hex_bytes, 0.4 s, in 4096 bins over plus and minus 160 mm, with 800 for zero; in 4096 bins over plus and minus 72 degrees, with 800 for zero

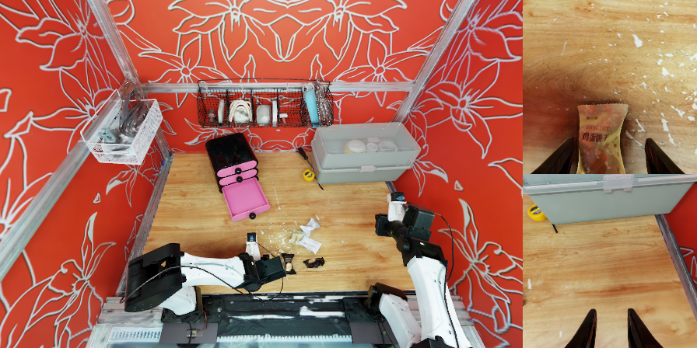R 431 714 387, 8 65 76, 99 -1 -10, 31. L -31 843 280, -1 82 58, 100 -3 6, 62. Camera 874, 0 77 64, 100 1 0

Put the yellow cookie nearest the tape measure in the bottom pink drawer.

800800800800800800AC97F27E08148117FA8096C7
